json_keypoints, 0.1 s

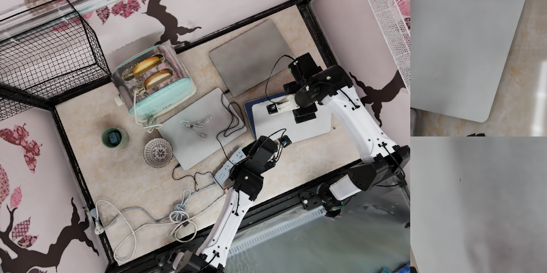R 359 -280 140, -6 1 -100, 99 -12 -6, 93. L 258 -130 132, 12 -57 -81, -98 -21 0, 0. Camera 327 70 959, 7 -3 -100, -39 -92 0
{"right": {"points": [366.1, -280.8, 260.0, 302.7, -273.4, 143.8, 414.5, -286.5, 136.7]}, "left": {"points": [243.7, -61.2, 229.9, 247.8, -131.7, 132.4, 267.4, -127.6, 132.3]}}

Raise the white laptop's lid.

{"right": {"points": [317.3, -275.1, 286.1, 265.7, -268.8, 164.4, 376.5, -282.0, 167.9]}, "left": {"points": [239.5, -14.7, 280.4, 249.1, -95.0, 190.2, 279.8, -83.0, 188.8]}}
